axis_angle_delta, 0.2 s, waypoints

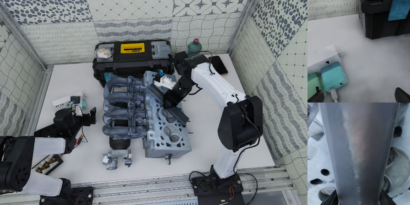R 319 -137 152, -5 41 -91, 72 -62 -31, 50. L 377 259 67, 89 -12 -43, -15 -99 -5, 88. Camera -90 -45 826, 53 -3 -85, -8 -100 -1

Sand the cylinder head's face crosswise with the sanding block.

right position: -4.0 -0.2 0.1; rotation: -0.98 -0.16 0.07 1.0; gripper: 0.7
left position: 0.0 0.0 0.0
